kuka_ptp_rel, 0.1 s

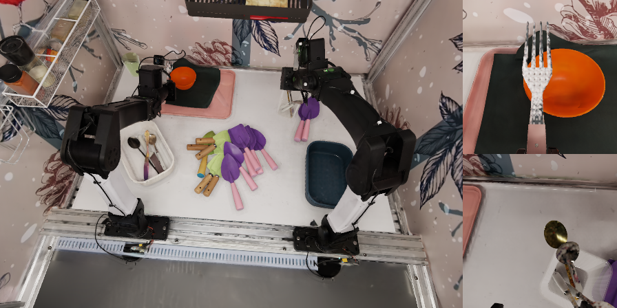R joints 18 102 91 -33 4 11, 482 -165 225, 69 14 -71, 12 -99 -8, 48. L joints -4 103 60 12 -5 -1, 505 281 138, 85 3 -53, 1 -100 -5, 12. Camera -131 -3 843, 45 2 -89, 7 -100 1

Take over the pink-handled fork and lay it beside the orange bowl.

R: PTP_REL {A1 -0.33, A2 -0.05, A3 -0.32, A4 0.42, A5 -0.29, A6 -0.66}
R: GRIP(49.3)
L: PTP_REL {A1 1.96, A2 1.37, A3 2.47, A4 -2.28, A5 1.57, A6 0.43}
L: GRIP(0.0)
